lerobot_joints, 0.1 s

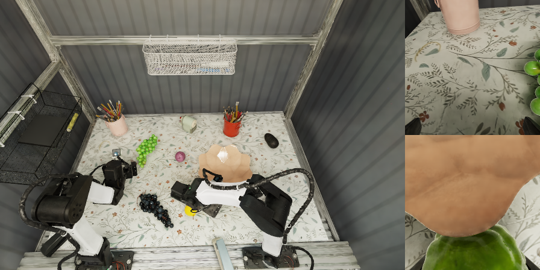R joints 59 104 63 -53 26 98, 207 -91 28, 33 -28 -90, -60 -80 2, 72. L joints -5 100 26 47 -18 -1, 400 322 43, 87 23 -44, 19 -97 -14, 97. Camera -123 -59 878, 63 -1 -77, -3 -100 -1
{"right_j1.pos": 59.4, "right_j2.pos": 103.8, "right_j3.pos": 62.5, "right_j4.pos": -53.1, "right_j5.pos": 26.3, "right_j6.pos": 97.8, "right_grip.pos": 74, "left_j1.pos": -4.5, "left_j2.pos": 100.4, "left_j3.pos": 25.5, "left_j4.pos": 47.2, "left_j5.pos": -17.8, "left_j6.pos": -1.0, "left_grip.pos": 100}

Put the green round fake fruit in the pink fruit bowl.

{"right_j1.pos": 59.7, "right_j2.pos": 103.9, "right_j3.pos": 62.8, "right_j4.pos": -53.8, "right_j5.pos": 26.3, "right_j6.pos": 98.2, "right_grip.pos": 69, "left_j1.pos": -4.5, "left_j2.pos": 100.4, "left_j3.pos": 25.5, "left_j4.pos": 47.2, "left_j5.pos": -17.8, "left_j6.pos": -1.0, "left_grip.pos": 100}
